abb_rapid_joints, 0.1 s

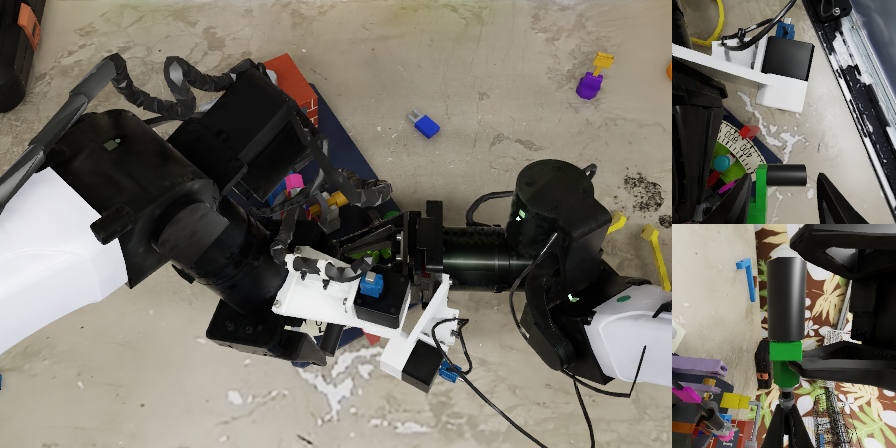R joints 28 91 33 48 -56 -100, 259 -4 170, 9 99 -10, -2 10 99, 6. L joints -45 91 81 -63 28 62, 188 12 182, -16 -51 -85, -94 34 -3, 47. Camera 11 17 709, 46 -3 -89, -3 -100 2
T_ROB_R: MoveAbsJ [27.6,91.4,33.0,48.4,-55.6,-100.3], vmax, fine, tool0;
T_ROB_R: g_MoveTo 6.2;
T_ROB_L: MoveAbsJ [-44.6,91.0,81.5,-63.2,28.3,61.8], vmax, fine, tool0;
T_ROB_L: g_MoveTo 46.8;

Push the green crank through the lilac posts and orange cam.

T_ROB_R: MoveAbsJ [27.6,91.8,32.3,49.5,-55.7,-100.1], vmax, fine, tool0;
T_ROB_R: g_MoveTo 0.0;
T_ROB_L: MoveAbsJ [-40.3,88.8,84.2,-67.3,30.3,57.0], vmax, fine, tool0;
T_ROB_L: g_MoveTo 47.5;
